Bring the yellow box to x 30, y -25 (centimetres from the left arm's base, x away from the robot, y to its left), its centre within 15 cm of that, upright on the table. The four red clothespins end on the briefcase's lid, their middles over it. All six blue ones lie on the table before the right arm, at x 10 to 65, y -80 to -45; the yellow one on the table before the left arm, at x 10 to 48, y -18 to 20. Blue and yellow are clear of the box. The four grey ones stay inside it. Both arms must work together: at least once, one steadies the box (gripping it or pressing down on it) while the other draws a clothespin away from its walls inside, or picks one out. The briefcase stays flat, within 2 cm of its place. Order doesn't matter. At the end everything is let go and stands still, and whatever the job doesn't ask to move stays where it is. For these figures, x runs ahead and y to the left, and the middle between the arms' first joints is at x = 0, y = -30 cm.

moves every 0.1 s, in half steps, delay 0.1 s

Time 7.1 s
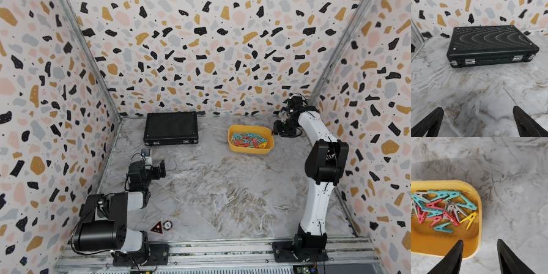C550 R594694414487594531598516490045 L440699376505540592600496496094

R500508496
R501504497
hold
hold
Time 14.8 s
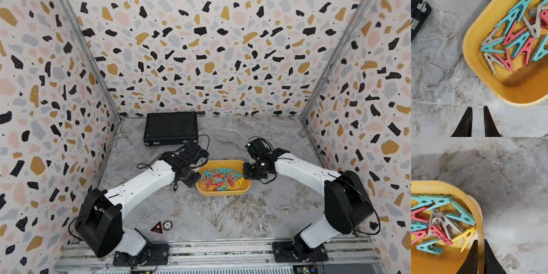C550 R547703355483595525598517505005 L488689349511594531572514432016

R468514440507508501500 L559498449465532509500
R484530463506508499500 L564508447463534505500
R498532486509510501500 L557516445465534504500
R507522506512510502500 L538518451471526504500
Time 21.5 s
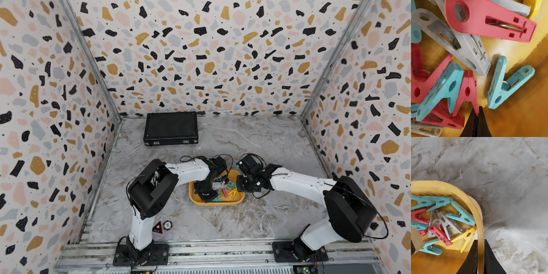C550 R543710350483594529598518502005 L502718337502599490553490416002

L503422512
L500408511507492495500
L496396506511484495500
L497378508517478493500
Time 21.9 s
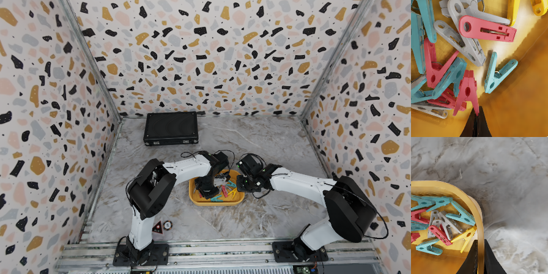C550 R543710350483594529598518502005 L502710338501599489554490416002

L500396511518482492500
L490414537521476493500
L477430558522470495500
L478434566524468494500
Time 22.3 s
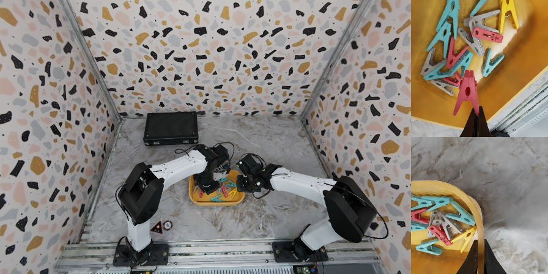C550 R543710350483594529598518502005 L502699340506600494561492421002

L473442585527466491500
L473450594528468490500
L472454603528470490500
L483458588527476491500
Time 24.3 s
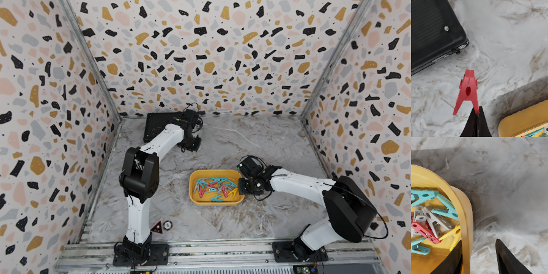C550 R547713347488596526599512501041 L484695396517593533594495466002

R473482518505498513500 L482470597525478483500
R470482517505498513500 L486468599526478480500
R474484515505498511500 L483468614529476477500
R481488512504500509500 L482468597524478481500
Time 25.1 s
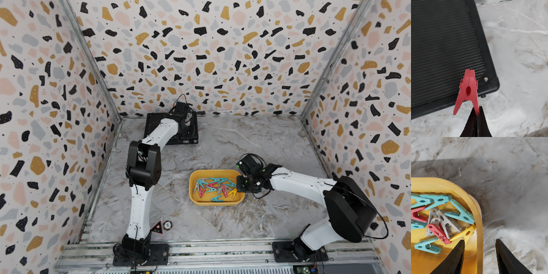C550 R543708349483594528598517503041 L478699421522585548597484485002

R507450482501492497500 L484464565522484486500
R506442473499484494500 L496458543518490490500
R497448473498470490495 L501452534518494492500
R490460472498458486495 L501454532517496493500
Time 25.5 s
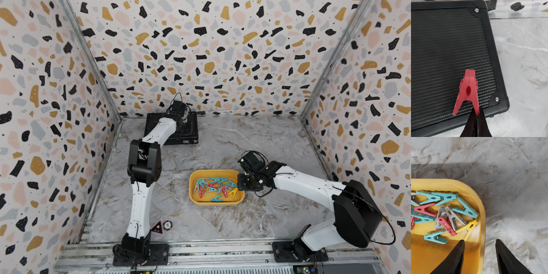C550 R542700348481594529598516511038 L477699424522584550597481488002

R488480472497450482491 L500460530516496496500
R487494471496446480494 L499460529516496496500
R485502474496444480500 L498466527514496496500
R484504477494444481500 L496478517510498498500
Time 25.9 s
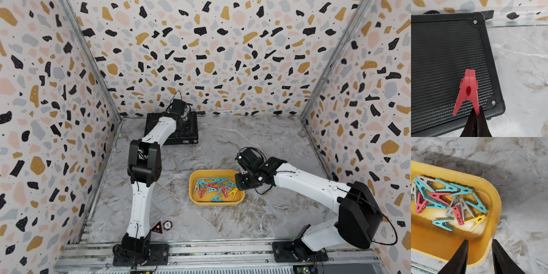C550 R538698346481595525593509535031 L477696427523581554597480488002

R482502477495444483500 L495486509
R480498478497442484500 L495492504
R482498477497442484500 L496494502
R482500477497442484500 L497494499
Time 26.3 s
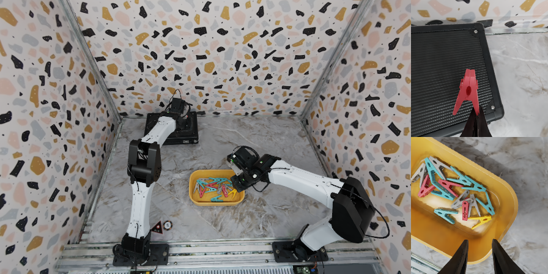C550 R534697345481596520581503559031 L477695428523579556597480488002

R482500477496442484500 L499496498
R482502477496442484500 L499496498
R481502476495440487500 L499496498
R481502476495440487500 L499496498
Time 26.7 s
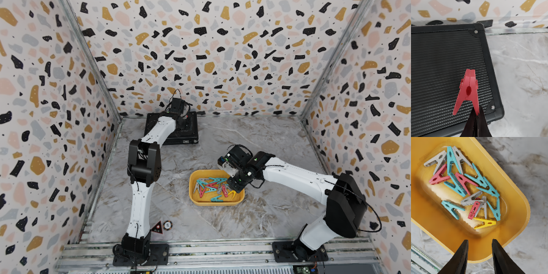C550 R530696345481597516562499579031 L477695428523579556597480488002

R480502474495440489500 L499496498
R479502472495440489500 L499496498
R477504471495440489500 L499496498
R475506472495440489500 L499496498
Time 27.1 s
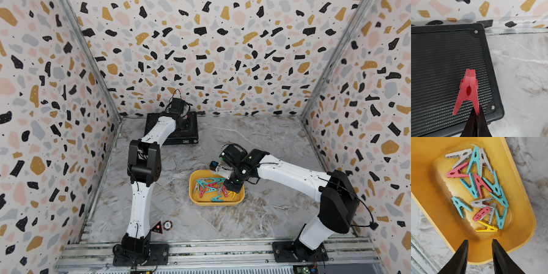C550 R525695344481597511537496593031 L477695428523579556597480488002

R470510471493440490500 L499496498
R468514470494442492500 L499496498
R480512474494458492500 L499496498
R484516472493470494500
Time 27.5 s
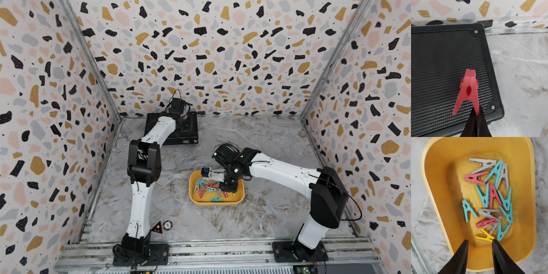C550 R520696342481598508514495599031 L477695428523579556597480488002

R487518475493478494500 L499496498
R485520476493482494500
R484518478494486496500
R485516480495488498500
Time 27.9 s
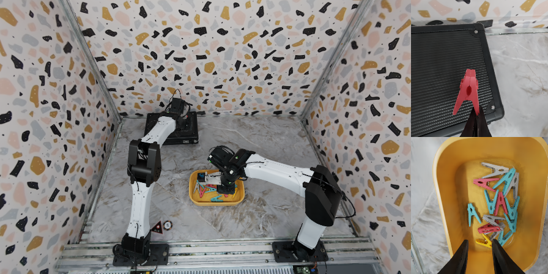C550 R517699341482598505505496600031 L477695428523579556597480488002

R485512485495490498500
R483512486495490498500
R482514484495490498500
R490512482495492498500
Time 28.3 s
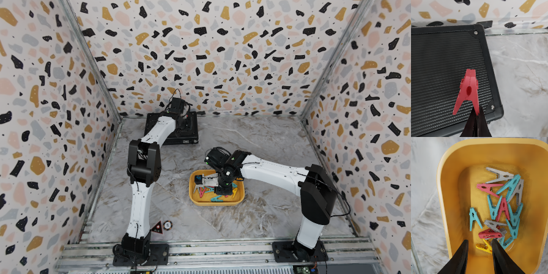C550 R515700340482598505501495600031 L477694428524579556597480488002

R496510484495494498500
R499506487495496498500 L499504498
R501506487495498498500 L499504498
R501506487495498498500
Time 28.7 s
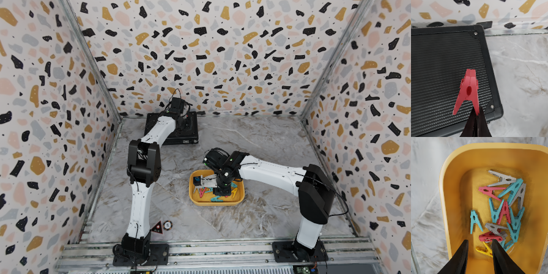C550 R514700340482598504500496600031 L477694428524579556597480488002

R501506487495498498500 L499504498
R501506487495498498500 L499504498
R502506490
R503504492
R505502496
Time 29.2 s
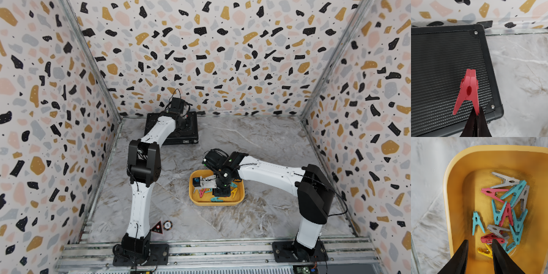C550 R513701339482598503499497600031 L477694428523579556597480488002

R505502496
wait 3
R503524501498500494500 L501504502
R503548503495500489500 L501510502
R503568501490500487500 L501516502
R500568500491500489500 L501520502
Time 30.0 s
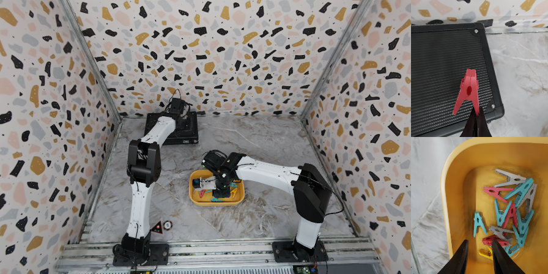C550 R514707338487599499499501600031 L477696427523580555597480488002

R496546502495500493500 L502514506
R492534501497500499500 L502510510
R492528501497500499500 L503508512
R494528501 L503508512
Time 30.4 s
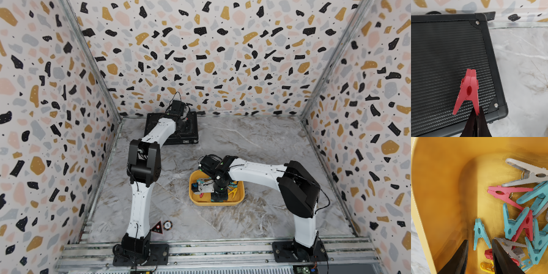C550 R514714338490599496499504600031 L477699427523581554597480489002

R496528500496500500500 L502510510
R494524501 L503510512
R496522500496502502500 L503512512
R498520501 L503510512
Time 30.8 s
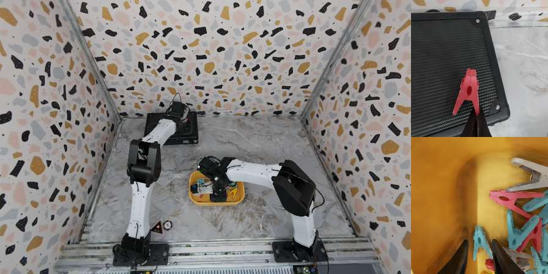C550 R513717338490599494498506600031 L477700427523580555597480488002

R500522500497502499500 L502512510
R500524500 L504514509
R502522499497502497500 L503514507
R502518499 L504510509
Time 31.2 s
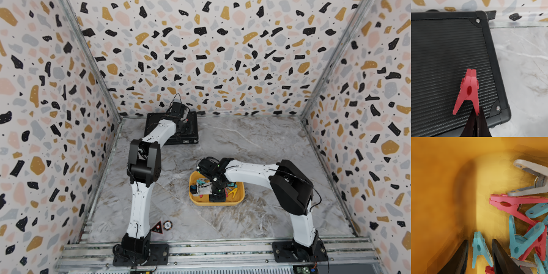C550 R512719338491599493498507600031 L477701427523580555597480488002

R502514499 L504508509
R502514499497502499495 L504506509502498499516
R502514499497502499495 L504506509502498499516
R504514498497502499490 L504506509502498499510
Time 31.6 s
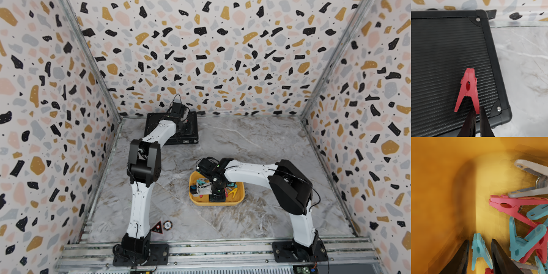C550 R512719338490599494498506600025 L477701427523580555597480488017

R504512498497502497490 L504506509
R505512496497500497490 L503506507
R507512495497500497491 L504508505
R508512494497500497491 L503510503
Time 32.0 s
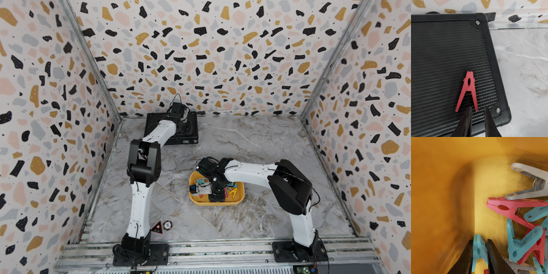C550 R512719339490599494498506600017 L477700428523579556597480488017

R508512494497500497495 L502510504
R508512494497500497495 L501510502
R508512494497500497495 L501510502
R508512494497500497505 L501506502
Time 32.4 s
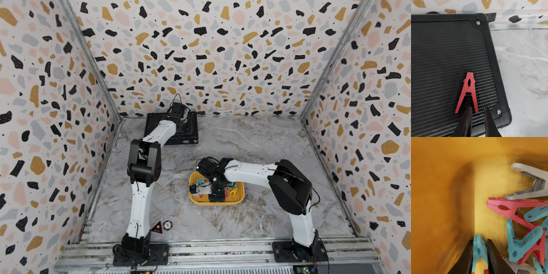C550 R512719339490599494498506600017 L477701428523580556597479489017

R508512494
R508512494
R508512494
R508512494
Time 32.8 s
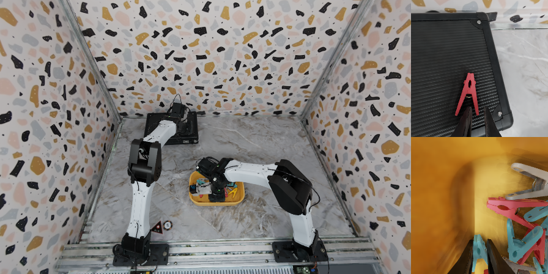C550 R512719339490599494498506600017 L477701428523579556597479489017

R508512494
R508512494
R508498494 L499486498
R509484496 L499470498
R513452499 L504448479496500500511
R515420500 L507436460492500501511
R511394506500504500500 L512452432488500503507
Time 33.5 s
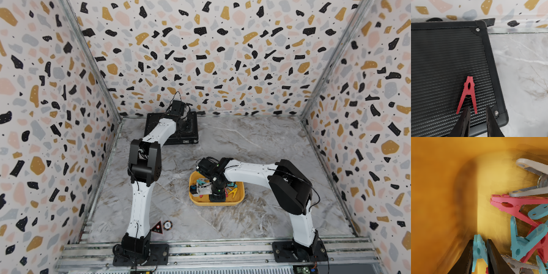C550 R513717337493599491499509600017 L477698428523580555597479490027

R508378508503506503500 L518454414488500503500
R513368505505508502500 L522454404491500504500
R515388505506508504500 L514466427493498503500
R542404506508510503500 L510478426491498504500
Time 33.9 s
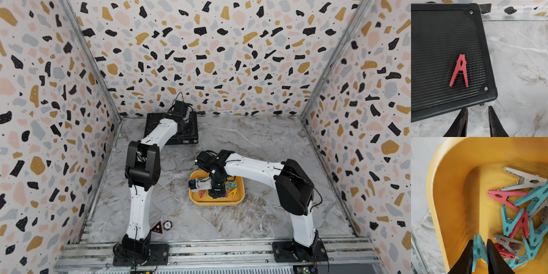C550 R512704338492599491500509600017 L481694416522584551598481490028

R571420509507514501500 L509490420489496505500
R588426513507516501500 L509494405484496504500
R599440514507514501500 L515484402486496504500
R599454514509512501500 L516478404489496505500
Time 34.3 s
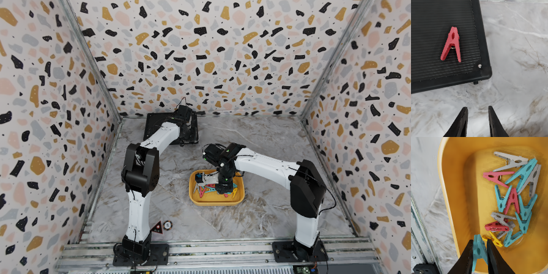C550 R524697340492599491509509599017 L484695405519588544598482493028

R601466512509508501500 L511482404489496505500
R574470510509504501500 L503486425491496504500
R573470513512504502500 L503490425489496505500
R578472515512504503500 L503492420487494505500
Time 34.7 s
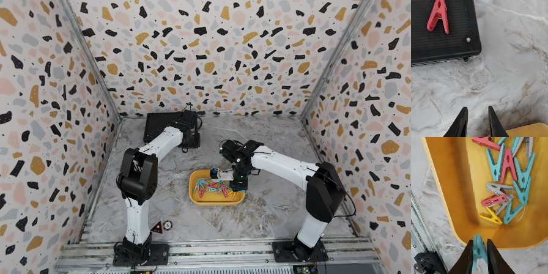C550 R535697341492599491514510599017 L486694396518589541598483494028

R593474515512504503500 L506494406485496506500
R572472517514504503500 L505490420489496505500
R566474518515502505500 L501490421489496505500
R572478517514502503500 L500492418487494505500
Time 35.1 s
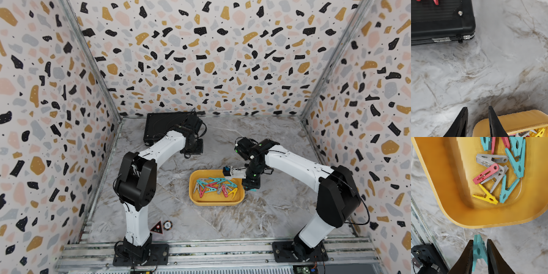C550 R547697343492599492519510598017 L489694386516592537599485495028

R589482514513502501500 L501496404485494506500
R572478515514502503500 L501494419487496505500
R569484514514500503500 L498494418488496507500
R573490514513500501500 L497496416488496507500
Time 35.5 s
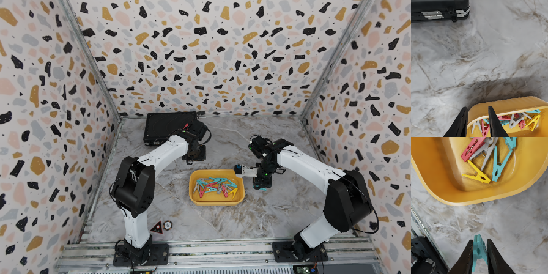C550 R558697344491599493523509597017 L492694376514594532599486497028

R586498513513502501500 L498500403484494509500
R568492512513502501500 L496496419488496507500
R565496514515500500500 L494496420488494507500
R568500517515500500500 L493498416486494508500
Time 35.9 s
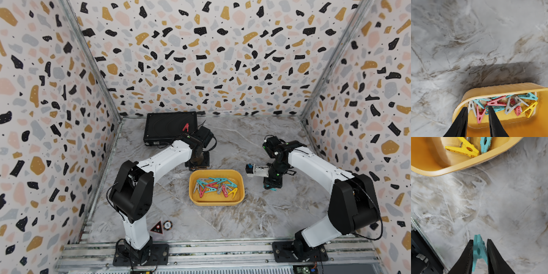C550 R570700346490599494528509596017 L496694366512595527599488498028

R582510515514502498500 L493500403484494509500
R566502513514502498500 L492498419488496507500
R561506515514500498500 L489504422488494507500
R565510516516500497500 L487510423489494509500
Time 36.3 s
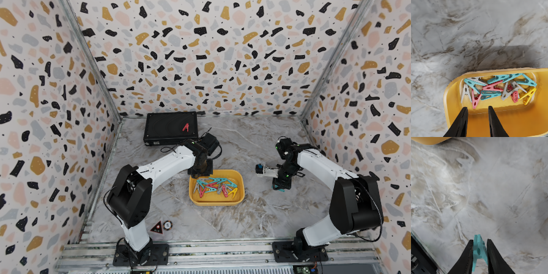C550 R580704347489599495532509594017 L498694356511597522599489499028

R574518516514502498500 L489514418489494509500
R562512513512500497500 L487510427491496508500
R550510516512498497500 L484510442494496507500
R545512514509496496500 L480510454496494506500
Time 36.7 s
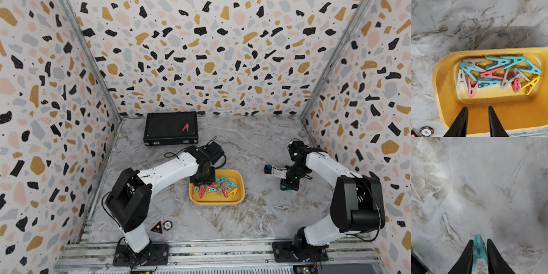C550 R590708349489599499536505593017 L500697347509598518600491500028

R543516508507498497500 L481512456498496505500
R539514505507500497500 L486510462
R532508504507498497500 L486506467
R526504504507498495500 L485502474
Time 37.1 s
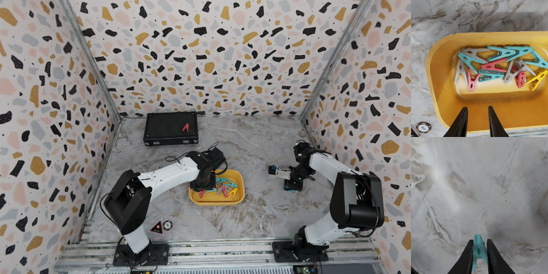C550 R596711350488599500537505593017 L500700343507598517600493501028

R524502505505498496500 L484502477
R523502503 L484502477
R524504501 L485502476
R524502501505500496500 L485502474498498505500
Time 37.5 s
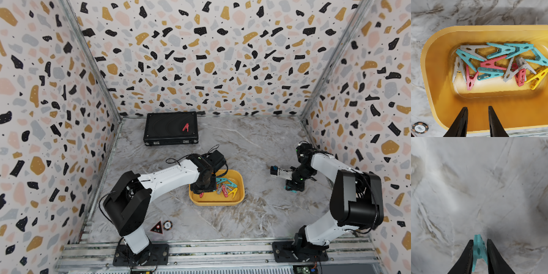C550 R598713351488599500537504593017 L500701342507598518600492502028

R520498500 L482500477
R514496498 L481500480
R510494498 L478500483
R509494496 L478500483
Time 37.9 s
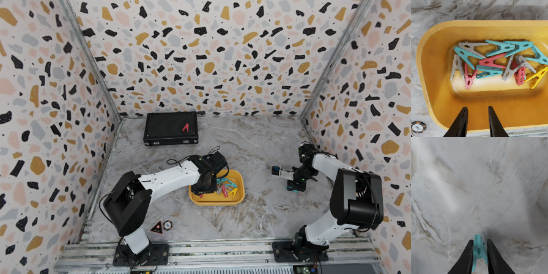C550 R600714351489599501537503593017 L501701341508598518600492503028

R509494496 L478500483
R509494496 L480500483
R507492497 L480498484
R506492499 L486498488
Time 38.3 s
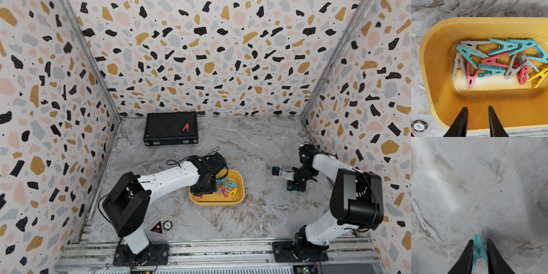C550 R600714351489599501537503593017 L499701340506598517600493503028

R506492499 L491498493
R504492500 L496502495
R502494499 L497502497
hold
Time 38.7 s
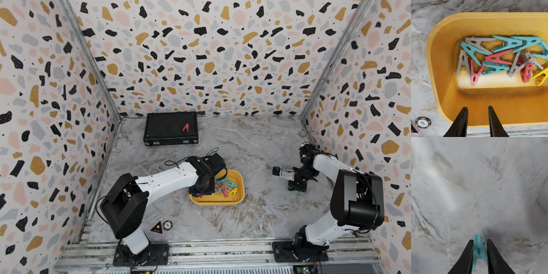C550 R601713351490599502537501593017 L498701339505598517600494503028

hold
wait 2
R499504498 L502524504497500503500
R500510500 L502548504493502509500
R498516501 L499568507492502517500
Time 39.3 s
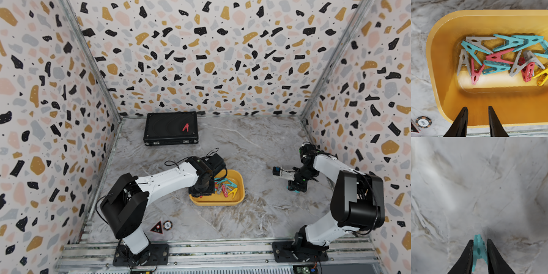C550 R601713350490600502537502593017 L498703339503599516600496503028

R499520503 L498578510491502519500
R500518504 L498562510494502516500
R501520506 L500548511496502510500
R499522507 L500542511498502510500
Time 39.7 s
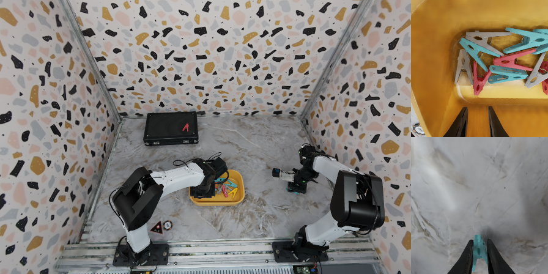C550 R601715350490600503537501593017 L497711339496599512600504503028

R499522507 L499538509498502510500
R498526505 L499538509498502510500
R500524504 L499534509499502507500
R500524504 L501532508499502507500
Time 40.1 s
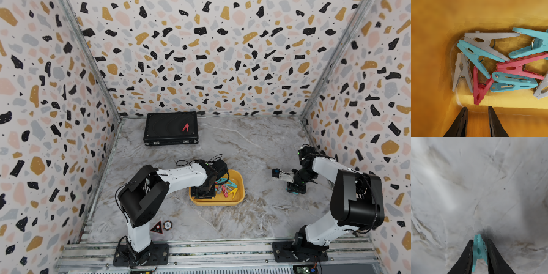C550 R601717350490599503537501593017 L497714340493599511600507503028

R500522504 L501530506498502505500
R500522504 L498532505497502508500
R499522503 L498532505497502508500
R499520503 L497530503497502508500
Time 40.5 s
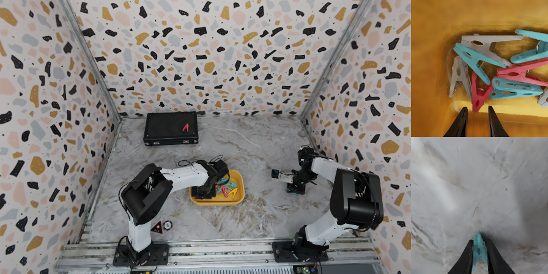C550 R601718350490599503537501593017 L497717341491599511600509503028

R499516503 L499524503498502505500
R499514503 L499520503
R499512503496502502514 L499520503497502503495
R499512503496502502512 L498520501497502503495
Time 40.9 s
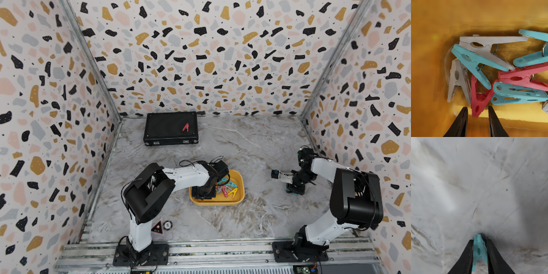C550 R601719350490599503537501593026 L497718341491599511600509503025

R499512503496502502507 L498518501497502503490
R497508503 L497518499496502506490
R498506505 L496516500498502505490
R500506504 L498510501497502503492
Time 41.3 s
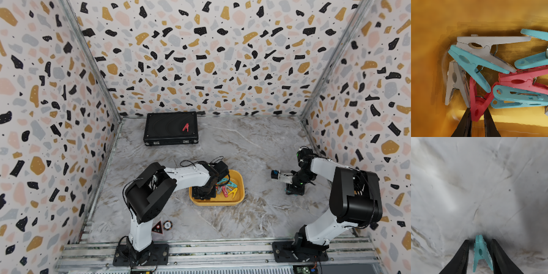C550 R601720350490600502537502593029 L497719341490599511600510503014

R500506504 L498510501499502503493
R500506504 L497510499497502503493
R500506504 L497510499497500503495
R500506504 L497510499497500503505
